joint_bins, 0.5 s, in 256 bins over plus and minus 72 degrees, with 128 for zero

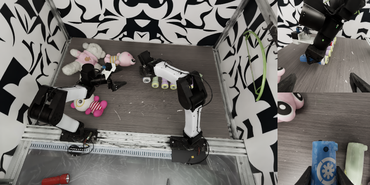R joints 37 115 85 -34 11 27, 409 -47 75, 47 10 -88, 13 -99 -4, 36. L joints -14 84 29 45 56 9, 304 85 180, 33 -94 -11, -94 -33 0, 87. Camera -186 -24 918, 47 1 -88, 7 -100 2

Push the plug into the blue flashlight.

128 133 120 141 129 128 51 128 128 128 128 128 128 253
